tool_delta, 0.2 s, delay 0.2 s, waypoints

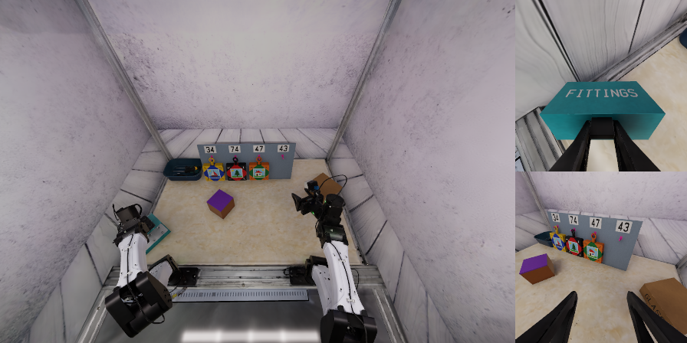R 191 639 429, -41 27 87, 90 1 43, 64. L -552 765 320, -53 76 37, 58 1 81, 26. Camera 893, 0 75 66, 100 0 0

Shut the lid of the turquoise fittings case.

R500501501499499501501 L435502487500473499497
